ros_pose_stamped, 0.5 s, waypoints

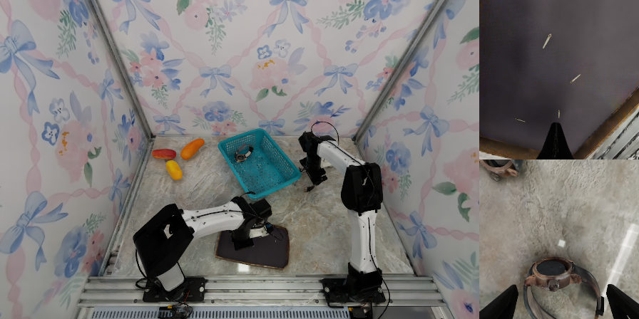R 460 -255 49, 10 -26 -96, -96 -30 -2, 90. L 151 84 49, 0 0 -100, -97 -24 0, 0. Camera -125 106 871, 63 -2 -77, 0 -100 2
right_pose: {position: {x: 0.4595, y: -0.2553, z: 0.0487}, orientation: {x: 0.796, y: -0.589, z: 0.118, w: 0.076}}
right_gripper: {position: 0.0895}
left_pose: {position: {x: 0.1515, y: 0.0840, z: 0.0491}, orientation: {x: -0.787, y: 0.617, z: 0.001, w: 0.001}}
left_gripper: {position: 0.0000}

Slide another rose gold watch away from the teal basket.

right_pose: {position: {x: 0.4632, y: -0.2586, z: 0.0292}, orientation: {x: 0.795, y: -0.591, z: 0.115, w: 0.075}}
right_gripper: {position: 0.0903}
left_pose: {position: {x: 0.1513, y: 0.0842, z: 0.0490}, orientation: {x: -0.787, y: 0.617, z: 0.001, w: 0.001}}
